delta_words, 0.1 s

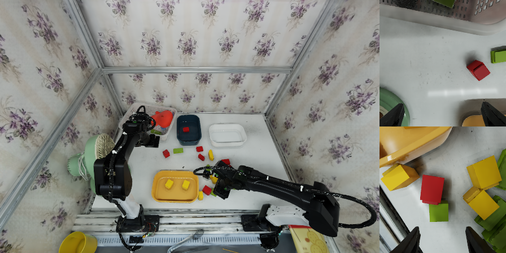R 152 815 271, -25 96 14, 45 -1 89, 54. L -227 748 489, 1 97 26, 100 0 -4, 89. Camera 889, 1 77 64, 100 -1 0

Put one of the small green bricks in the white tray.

R right 7 down 2 near 10 tipnear 1 ccw 1 tipright 1 open 1 L right 0 tipaway 0
